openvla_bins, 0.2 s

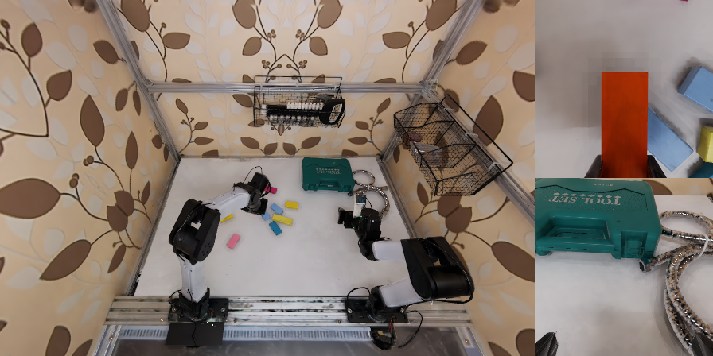R 362 136 942, 5 -42 91, 100 1 -5, 93. L -47 136 970, 8 34 94, 97 19 -15, 28. Camera 889, -1 -63 -77

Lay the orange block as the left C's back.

128 128 128 128 128 128 255 130 138 119 128 126 125 0
